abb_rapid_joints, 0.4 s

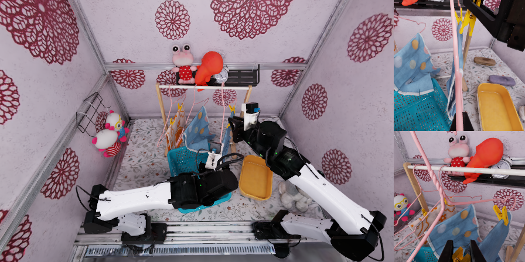R joints 39 67 74 -16 13 10, 316 -83 435, 89 44 -13, 43 -90 -12, 18. L joints -81 79 82 -39 -54 -39, 186 -23 359, 88 -34 -34, -32 -94 12, 3. Camera -129 63 896, 64 0 -76, -1 -100 0
T_ROB_R: MoveAbsJ [39.4,66.8,74.4,-16.0,13.1,9.6], vmax, fine, tool0;
T_ROB_R: g_MoveTo 18.0;
T_ROB_L: MoveAbsJ [-81.0,79.4,81.8,-39.3,-54.0,-39.1], vmax, fine, tool0;
T_ROB_L: g_MoveTo 3.3;

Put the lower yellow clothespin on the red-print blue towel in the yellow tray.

T_ROB_R: MoveAbsJ [36.8,62.3,72.2,-20.5,8.3,8.9], vmax, fine, tool0;
T_ROB_R: g_MoveTo 13.1;
T_ROB_L: MoveAbsJ [-81.0,79.4,81.8,-39.4,-54.0,-39.1], vmax, fine, tool0;
T_ROB_L: g_MoveTo 0.0;
